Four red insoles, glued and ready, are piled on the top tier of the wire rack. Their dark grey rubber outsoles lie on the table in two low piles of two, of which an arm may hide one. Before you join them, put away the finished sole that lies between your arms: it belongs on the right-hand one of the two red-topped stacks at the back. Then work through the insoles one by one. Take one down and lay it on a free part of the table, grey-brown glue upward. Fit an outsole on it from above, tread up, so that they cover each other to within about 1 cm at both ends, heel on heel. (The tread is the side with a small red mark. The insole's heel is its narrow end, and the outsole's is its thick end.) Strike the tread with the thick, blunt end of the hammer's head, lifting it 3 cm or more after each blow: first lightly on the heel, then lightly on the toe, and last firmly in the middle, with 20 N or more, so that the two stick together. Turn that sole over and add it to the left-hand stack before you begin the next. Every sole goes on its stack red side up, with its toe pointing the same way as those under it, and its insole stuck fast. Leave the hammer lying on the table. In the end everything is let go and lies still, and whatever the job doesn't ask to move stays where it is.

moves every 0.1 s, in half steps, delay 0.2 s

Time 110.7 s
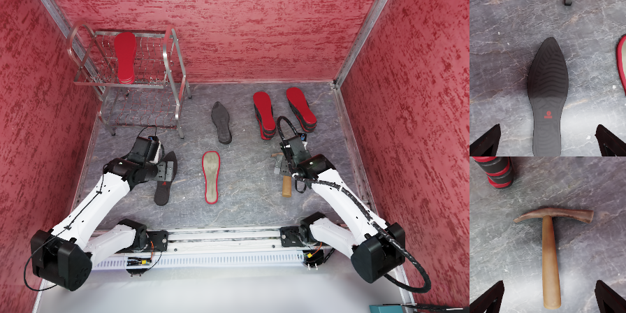C562 R561708350511587548598499480094 L436712349504590543600499493095

R500512518501498502471 L498512491
R500522537504496502471 L499524483
R503550566504492502484 L499548467502502499500
R505574587504488502500 L498562457503504500500
R505584590504486502500 L502564462504506499500
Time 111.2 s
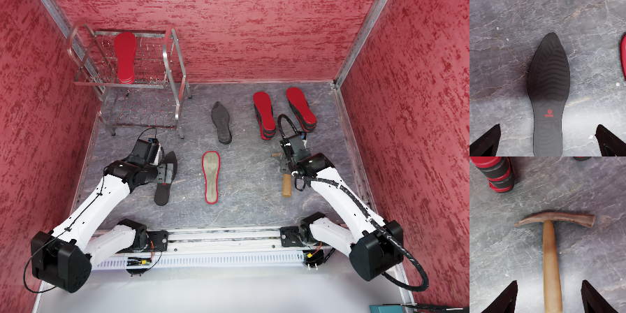C562 R561710353510587549598500480066 L435715347504591542600499492095

R501576588507486502500 L504556473506504498500
R494560568511486504500 L505546496506500498500
R493552550511488504500 L506544508506500498500
R493550526508492504500 L508538516506498498500
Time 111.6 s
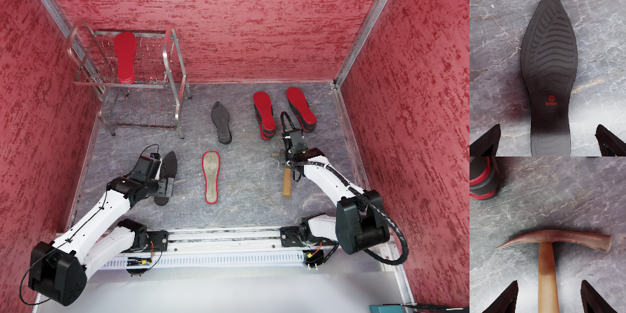C562 R563724365510588546598498482065 L434727339505591541599499489095

R494550515505494503500 L507538518
R497548505501496502500 L506532513503498500500
R500544500 L503526510
R500528500 L503514510
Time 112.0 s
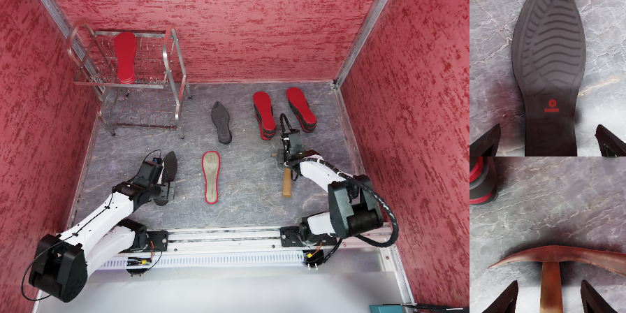C562 R563731369508587549599499485065 L435734339505591541599499489095

R500518497 L502506509
R499510498 L502500506
R501510494
R502512493
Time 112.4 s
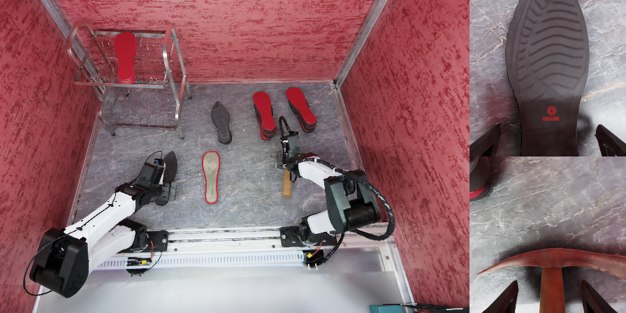C562 R563735369508586550599499485065 L435737340506590542599499489095

R502514490
R502512493
R501508494
hold
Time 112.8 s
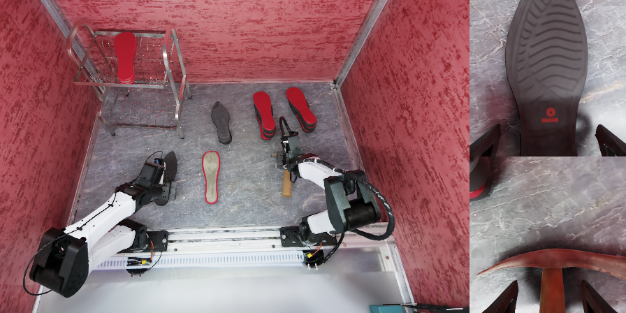C562 R563735369508586550599500486065 L435737340506590543599499489095

hold
hold
R502500499498500501460 L500500500500500500460
R502500499498500501460 L500500500500500500460
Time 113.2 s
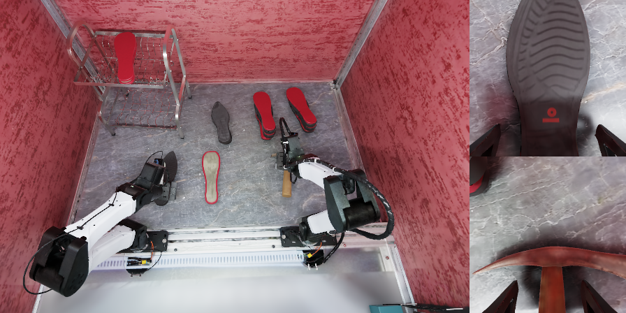C562 R563736369507587549599500486065 L435737340505590543599499490095

R500500500500500500460 L500500500500500500460
R499500498499500498480 L500500500498500501473
R497500500500500500485 L500500500500500500475
R497500500498500501485 L500500500500500500476
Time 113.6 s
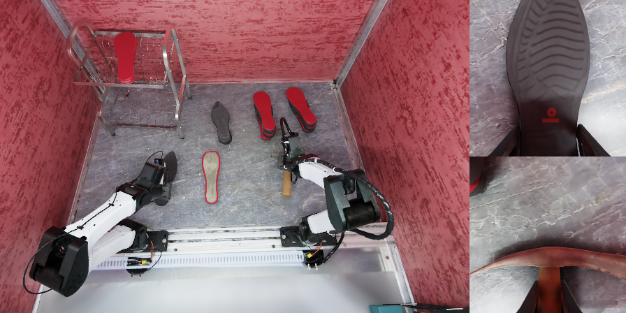C562 R563736369507587549599500486022 L435737340505590543599499490056

R499500498498500501485 L500500500499500498476
L500500500499500498476
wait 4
L499480498497498500490
L496460495496494501490
L530424498497484497490
L566396507501476494490
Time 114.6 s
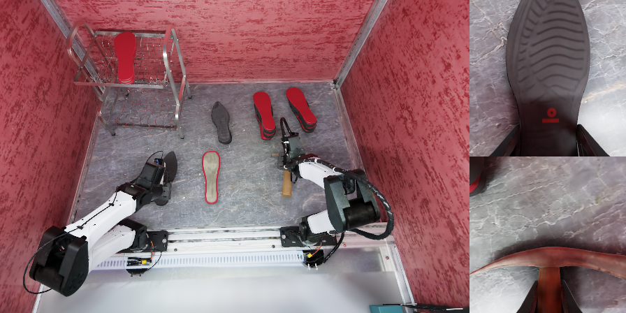C562 R563736369507587549599500486022 L435736340505591542599500490055

L611404508502478496490
L629432504499476498490
L628470494498476504490
L627482496501474504490
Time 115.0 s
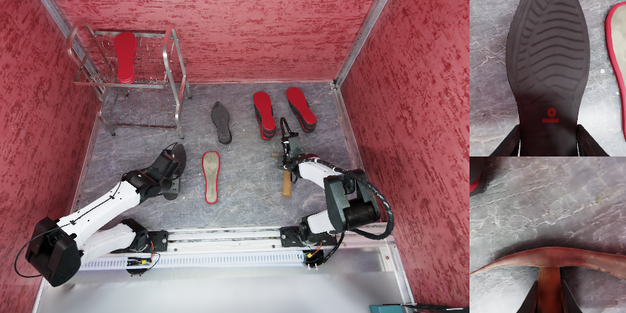C562 R563736369507587549599500486022 L450722342507591541599496491055

L629480507512476498490
L632478517516480492490
L597498516518484493490
L566522513515486496490
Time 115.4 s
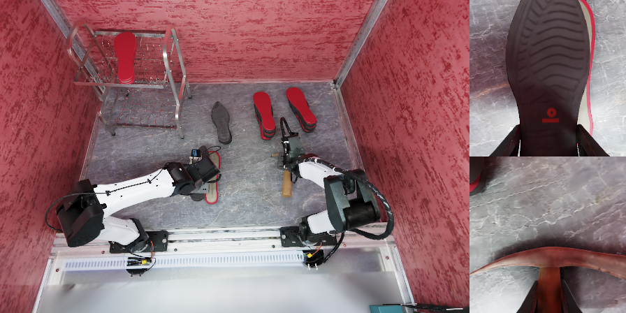C562 R563736369507587549599500486022 L475721339504592538600498494055

L516534507511488504490
L490534503506492510490
L483518504506494508490
L483510504506496508490
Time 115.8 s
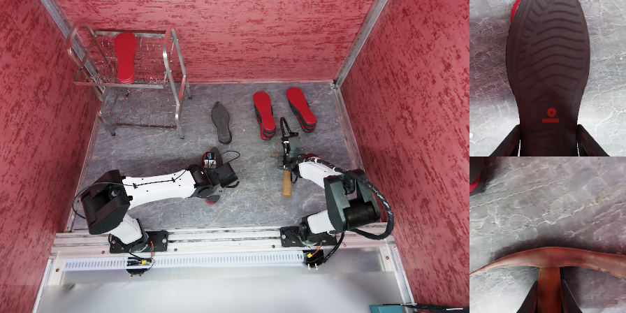C562 R563736369507587549599500486022 L485726339504592540600497498055

L488502505508496506490
L491500508508496506490
L490500506508498506490
L491500505507498505490
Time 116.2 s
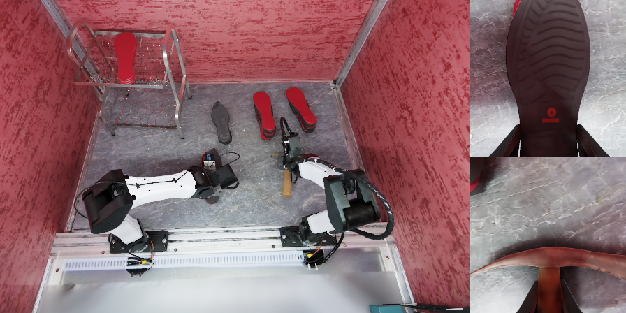C562 R563736369507587549599500486022 L484728339502592540600498499055

L493498504507498505490
L494500502
L496500501
L496502501
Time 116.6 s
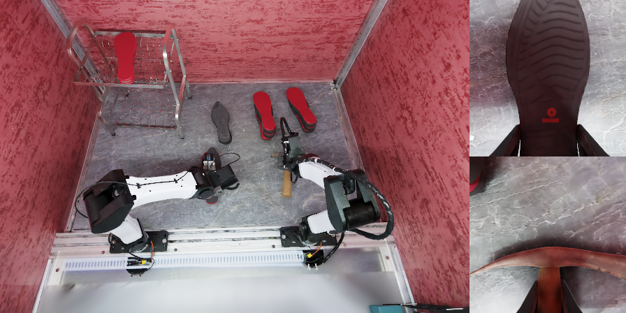C562 R563736369507587549599500486022 L483728340500591542600500500055

L497502500
hold
hold
hold
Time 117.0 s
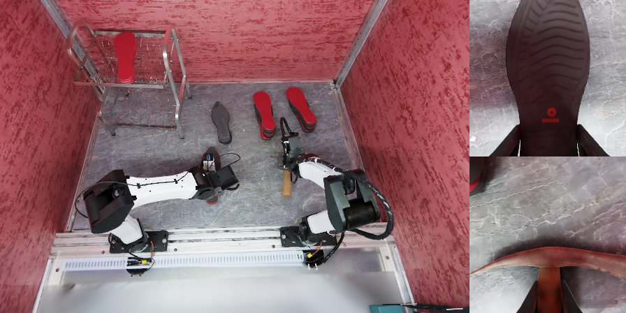C562 R563736369507587549599500486022 L483728340499590543600500500055

L501512502500502497490
L507524505
L507528505
L512524508501504494490
L507518505501504494490
L503516503499504498490
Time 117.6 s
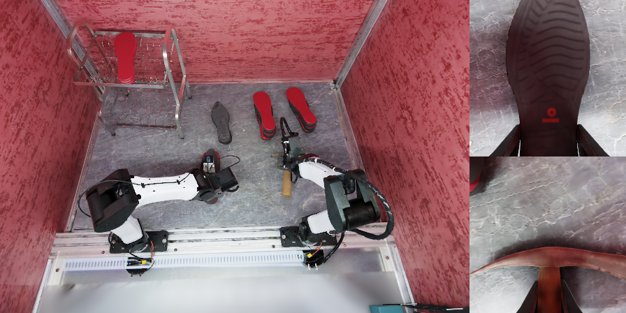C562 R563736369507587549599500486022 L482731340499590543600501500055

L501512502
L503506500
L503502500
hold
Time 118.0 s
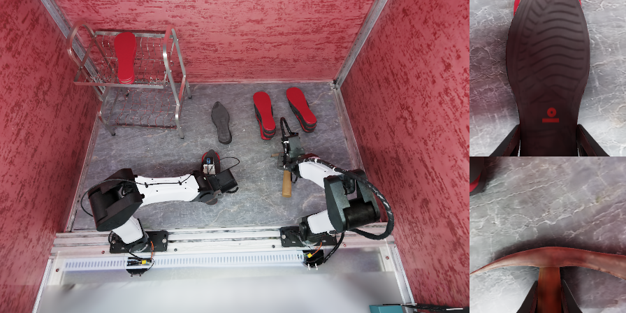C562 R563736369507587549599500486022 L482734340499590543600501500055

hold
hold
hold
hold
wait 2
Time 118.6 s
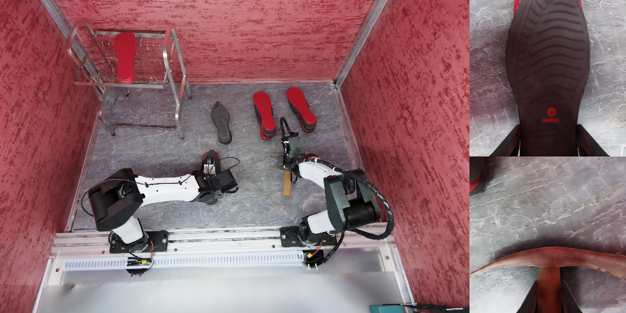C562 R563736369507587549599500486022 L482734340499590543600501499055

hold
hold
L502502499499498498540
L502500499499498498540
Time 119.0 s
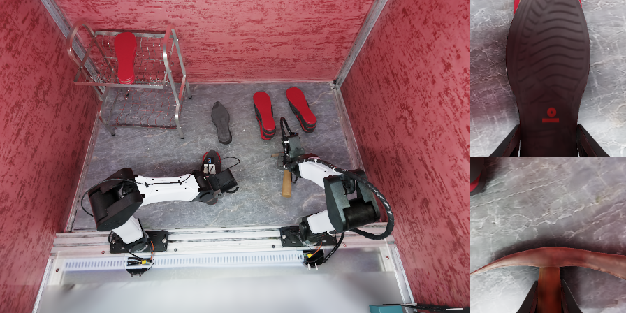C562 R563736369507587549599500486022 L483734340500590543600501498055

L502500499499498498531
hold
hold
hold
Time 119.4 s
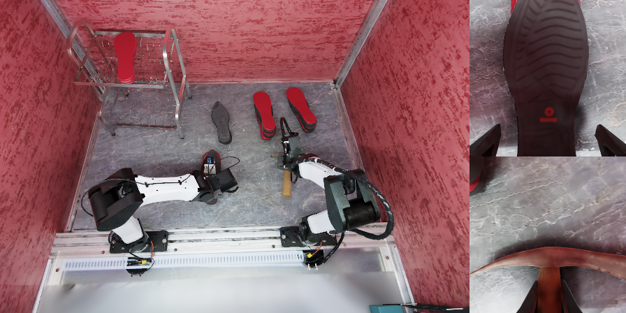C562 R563736369507587549599500486022 L483734340501591542600500498094

hold
L496480501
L494462499
R503482497499502498490 L491430492494502502500
R505464491496504498490 L494396487489504499500
R497422484506514495490 L475398495470502492500
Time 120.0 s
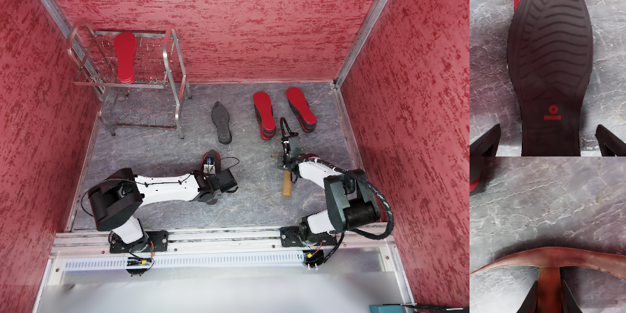C562 R563736368507587548599500486022 L482733339499591541600502498094

R490380485519524492490 L449422498454502489500
R454348494545526494490 L422458500442504483500
R429334505564528499490 L423478492440510478500
R412350498573530509490 L436480486445514462500
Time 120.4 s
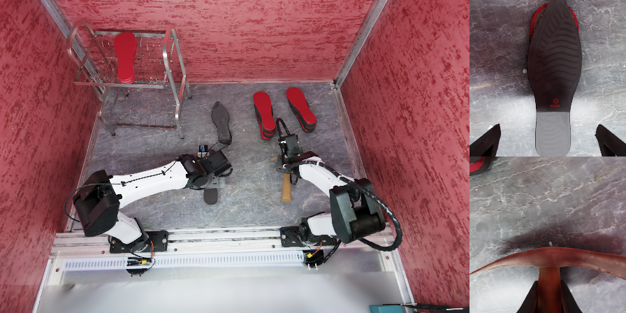C562 R560729361509590543599498484022 L478720342504595530600495503094

R410366492575532518490 L449474488453516450500
R411374491577536530490 L455472493467516439500
R404370494582536541490 L456474495476516431500
R398360497583536556490 L458474493490514425500
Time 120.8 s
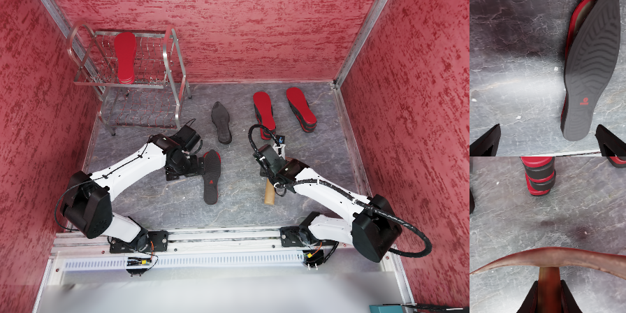C562 R541714354505578562599505486022 L464718346519598506597480511094

R393356493582534567490 L460470499501512421500
R386354491576532582490 L463466505519506419500
R379352486574530595490 L465460514533502418500
R371350477566528609490 L466460518545498423500
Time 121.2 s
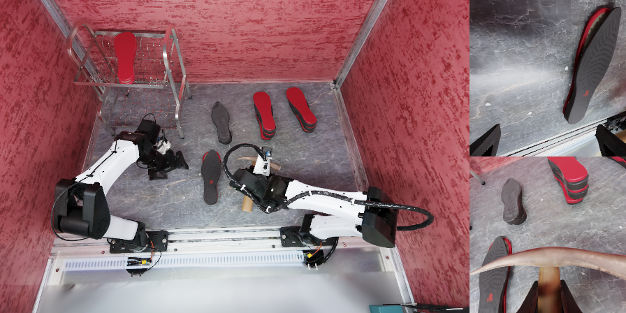C562 R522704346494561579596526487022 L451717348549587500585452520094

R368348470557526622490 L467456525556494430500
R369364461546522626490 L475458523558492441500
R376378458534522628490 L480458522557492453500
R395400462524522616490 L490460519549494465500
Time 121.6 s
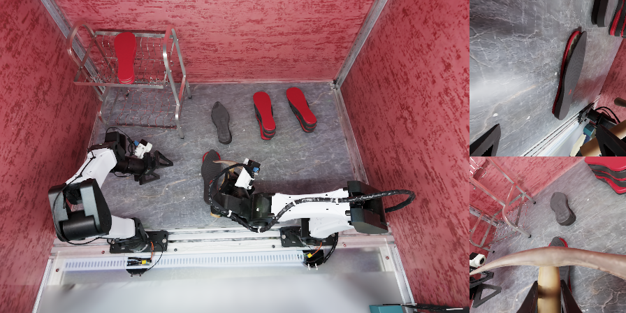C562 R499695338474539588579562496022 L441716350574565517562424520094

R412414469516522606490 L494462515542496473500
R436422480510522593490 L505466512531500482500
R452426486507522583490 L508468509524504485500
R472430492506520566490 L509472508518504490500
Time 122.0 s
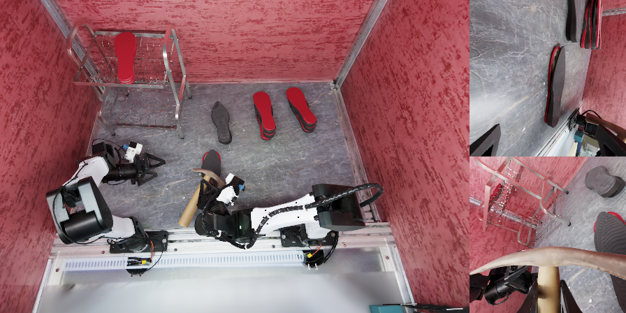C562 R480693329461521590551586502022 L437715351581550532549414511095

R485434497505520556490 L508474506516504492500
R500436503504520546490 L507476505514502491500
R505438506504520539490 L507478505512502493500
R509438508503518534490 L505480503510502494500
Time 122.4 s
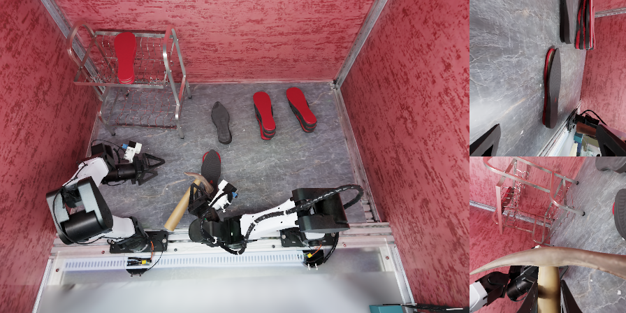C562 R473693326459514590536593502022 L438714352582547534547412507095

R509440508504518533490 L504486502507502496500
R511442507504516530490 L501492502
R511444507504516530490
R509450505503514526490
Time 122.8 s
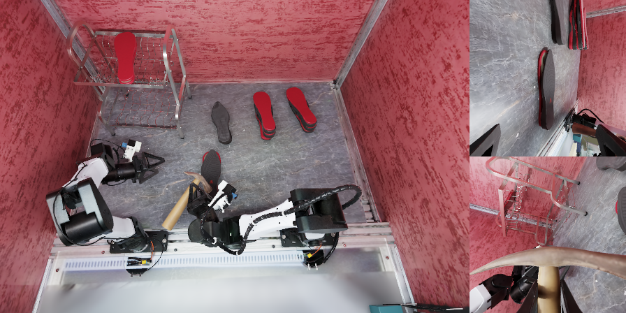C562 R473692326460512591532595501022 L439712352583543535544410503095

R508458504504512520490
R507472502503508513490
R504484502501504507490
R501492502
